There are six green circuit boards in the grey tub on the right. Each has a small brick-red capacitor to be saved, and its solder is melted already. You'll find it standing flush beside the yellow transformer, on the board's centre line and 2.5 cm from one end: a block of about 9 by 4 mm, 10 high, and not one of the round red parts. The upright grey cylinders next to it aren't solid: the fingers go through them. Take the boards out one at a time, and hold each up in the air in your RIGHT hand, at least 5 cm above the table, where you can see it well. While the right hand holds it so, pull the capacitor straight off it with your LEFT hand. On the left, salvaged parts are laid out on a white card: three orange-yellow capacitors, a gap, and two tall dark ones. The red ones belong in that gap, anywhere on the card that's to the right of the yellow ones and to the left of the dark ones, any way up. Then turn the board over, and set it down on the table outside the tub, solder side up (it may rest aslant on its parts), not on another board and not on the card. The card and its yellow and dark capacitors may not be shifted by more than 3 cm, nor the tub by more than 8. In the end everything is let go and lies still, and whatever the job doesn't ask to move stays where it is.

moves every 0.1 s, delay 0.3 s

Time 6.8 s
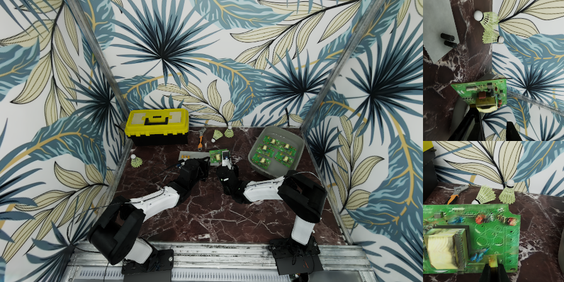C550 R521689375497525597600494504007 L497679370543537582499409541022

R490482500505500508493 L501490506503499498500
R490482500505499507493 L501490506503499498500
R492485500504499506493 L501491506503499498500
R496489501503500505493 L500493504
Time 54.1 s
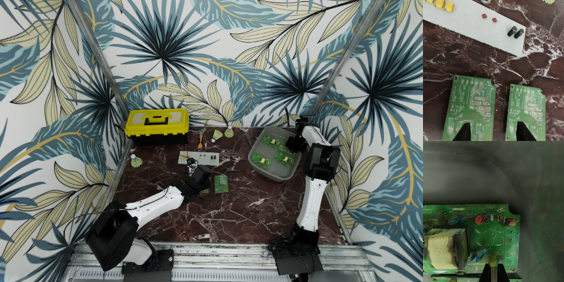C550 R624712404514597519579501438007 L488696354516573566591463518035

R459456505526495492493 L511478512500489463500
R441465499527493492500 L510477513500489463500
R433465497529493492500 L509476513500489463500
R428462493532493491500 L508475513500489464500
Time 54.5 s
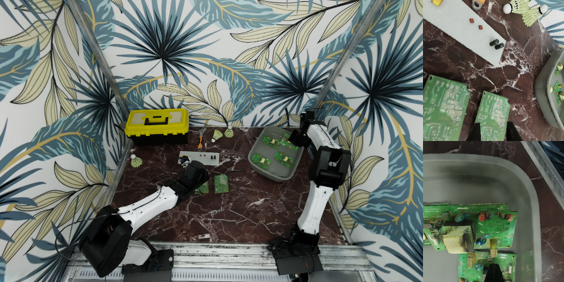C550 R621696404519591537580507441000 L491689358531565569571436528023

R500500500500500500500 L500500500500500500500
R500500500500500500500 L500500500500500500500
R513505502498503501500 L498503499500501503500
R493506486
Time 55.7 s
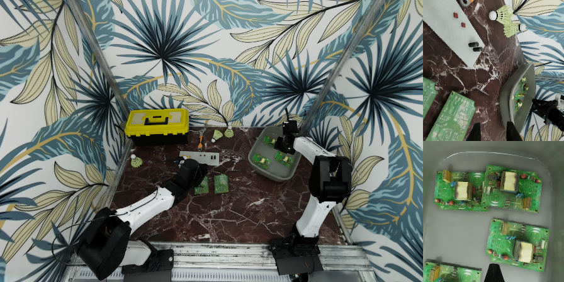C550 R602696398521583551587507451000 L493683362541555573545418536023

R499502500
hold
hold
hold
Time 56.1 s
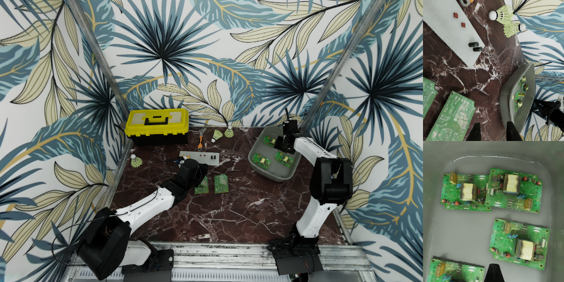C550 R601694398521582553587508452000 L493683362541555573545418536023

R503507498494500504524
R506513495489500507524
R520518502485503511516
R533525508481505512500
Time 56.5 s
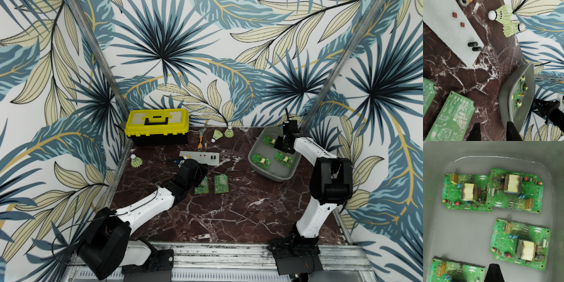C550 R601694398520583553588509453004 L493683362541554573545418535023

R543531514481507513500
R544534515481507512500
R535529515486505510500
R529524516491503507500
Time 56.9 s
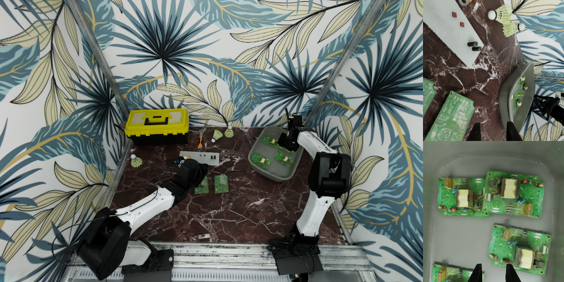C550 R605695401514587547586513450023 L493683362541554573545418535023

R515519504493501504500
R507515497494500503500
R501513492494499502500
R501512493495499501500
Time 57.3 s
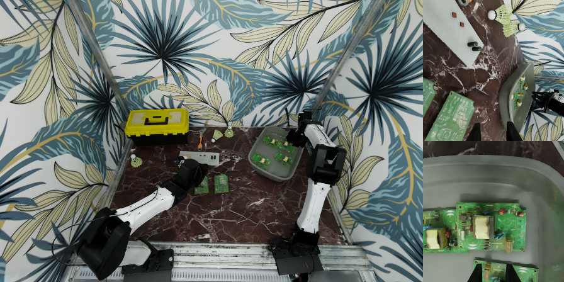C550 R620702411510592538579516440023 L493683362541554573545418535023

R502511494495499501500
R502511494495499501500
R502511495495499501500
R502510496496499501500
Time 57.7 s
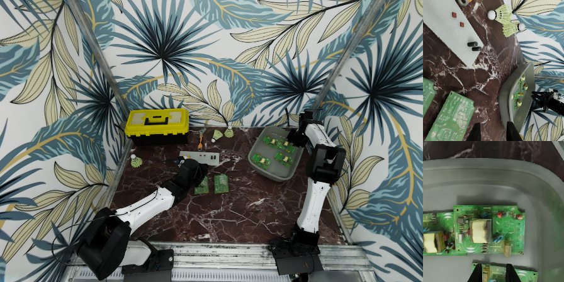C550 R621703411509593537578516440023 L493683362541554573545418535023

R502508498
R501504498
hold
R501498501
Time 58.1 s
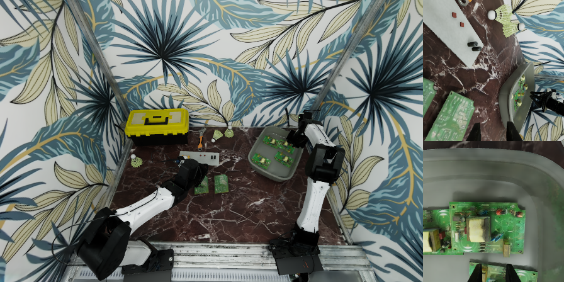C550 R620705410508594534579515440023 L493683362541554573545418535023

R501498501
R501498501
hold
hold
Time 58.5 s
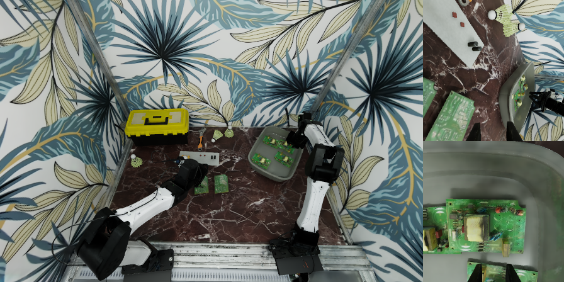C550 R620706410507594532579514441023 L493683362541554573545418535023

R503501499
R505502498500501500500
R507505497499501500500
R507507497
R504513497497501500500
R501520498496500500500
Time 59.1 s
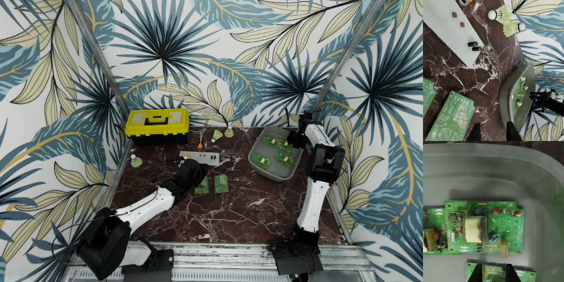C550 R621706409507594532579514440023 L493683362541554573545418535023

R499526499495500501500
R499527499495500501500
R499521500496500500500
R499515501
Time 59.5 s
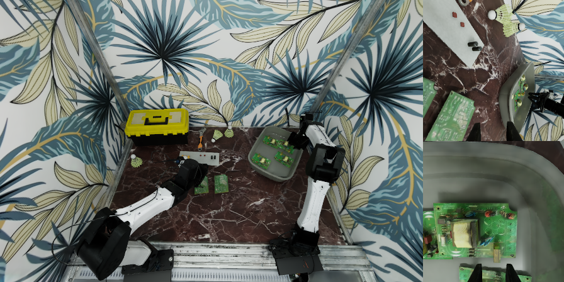C550 R623709409507595530578513439023 L493683362541554573545418535023

R499507502
R500503502
R500501502
R499501502
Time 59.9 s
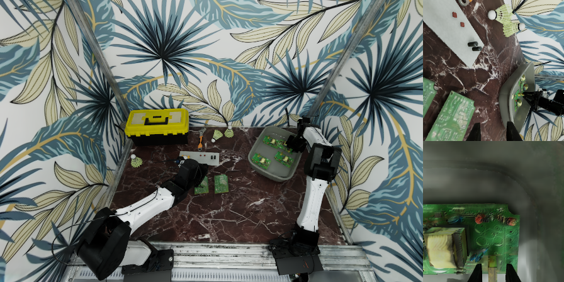C550 R622716408506596526578511439023 L493683362541554573545418535023

R499501502
R499502502
R500501502
hold
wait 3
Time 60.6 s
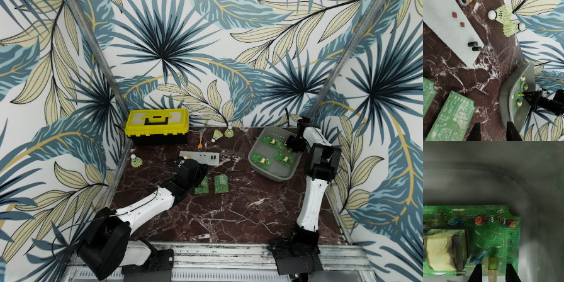C550 R623716408506596526578511439023 L493683362541554573545418535023

hold
hold
R501500499500500500477 L501499501500500499500
R501500499500500500476 L501498501500499498500
R500498500500500500492 L502496502500499496500
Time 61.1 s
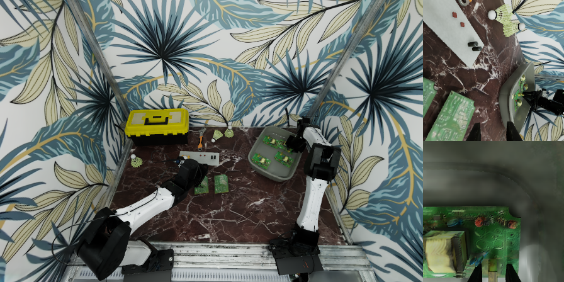C550 R623716408506596526578511439023 L493683362541554573545418535023

R499496500501500500493 L502495502500498494500
R500481500503500499493 L503494503500497491500
R500467499506500499493 L503493504500497490500
R501449503511500497493 L503491505500496489500
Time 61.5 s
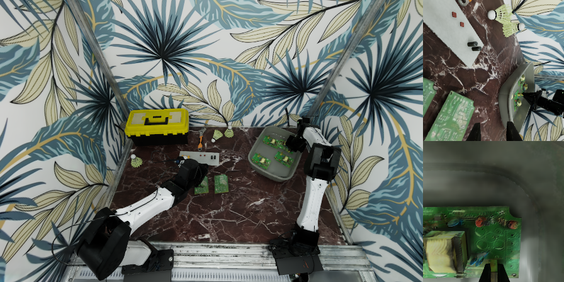C550 R623716409506596526578512439007 L493683362541554573545418535023

R502431506516500496493 L503490506500496488500
R496423511522500494493 L502491506500495487500
R490425513525499493493 L501491506500495486500
R474442506525497492493 L502491506500495486500
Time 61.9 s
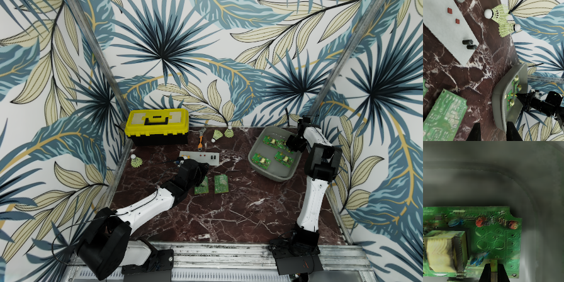C550 R623713408507596528578512439007 L494681362543551575538415536023

R459456503524496491493 L502490506500495485500
R443465496525494490493 L502490506500495485500
R437463495528494490493 L502491506500495485500
R431458491532494489493 L502492507500496486500
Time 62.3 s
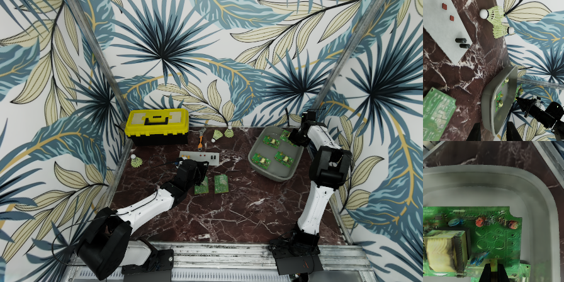C550 R619697408513589544580517443007 L495679364545546577527411537023

R429452490535495489493 L502492507500496486500
R423451488537494488493 L502494507499496487500
R421451486538494489493 L502497506498496488500
R419454483538494490493 L502500505498497490500
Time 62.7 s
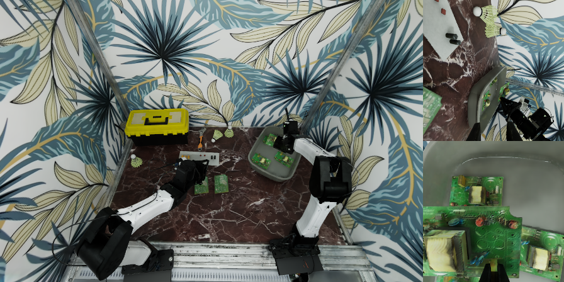C550 R596696400515580559588516456007 L495677365547539579514408538023

R419455481537494492493 L502503505498497492500
R421456480536494493493 L502506506497498494500
R424456479535494494493 L502507508497498495500
R430461479532494495493 L503509512497498497500
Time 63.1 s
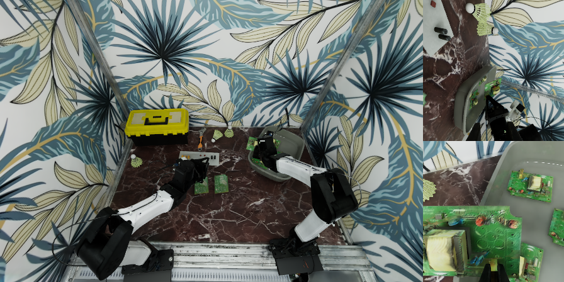C550 R566692391513560579596512475007 L496674366549534580503407537023

R434470479527494495493 L505510516497498498500
R445481481522495495493 L506509521497498498500
R452484482518495496493 L507504524498498498500
R465486487514497499493 L507499523500498498500
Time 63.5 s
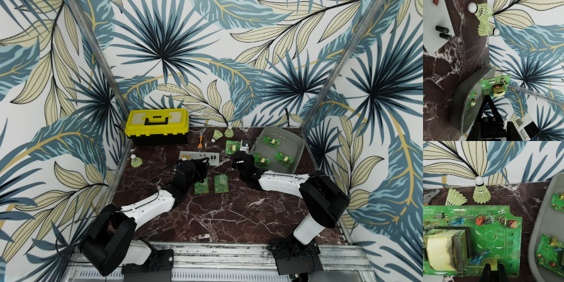C550 R538686383503535593600507494007 L496676367548535580501408540023

R473486490511498501493 L507498520
R485483496509500503493 L505498514
R492481500508501504493 L503498511
R496480501507501505493 L502497508
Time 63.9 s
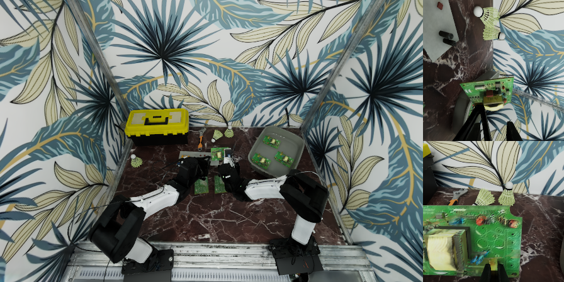C550 R522688377497525597600498504007 L498679372547538580501409542023

R497481501506501505493 L502496508
R497483501505501505493 L502497508
R497485500504501505493 L502497508
R497486500504500504493 L502498506
